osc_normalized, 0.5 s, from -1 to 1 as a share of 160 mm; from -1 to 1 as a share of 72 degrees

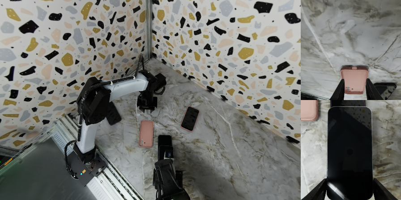R 199 -25 62, 32 24 -92, 62 -78 1, 71. L 365 248 69, -12 -10 -99, 64 -76 -1, 31. Camera 120 2 769, 38 35 -86, 67 -74 0

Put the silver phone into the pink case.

[0.151, 0.310, -0.017, -0.004, 0.000, 0.014, -0.29, 0.000, 0.000, 0.000, 0.000, 0.000, 0.000, 0.35]
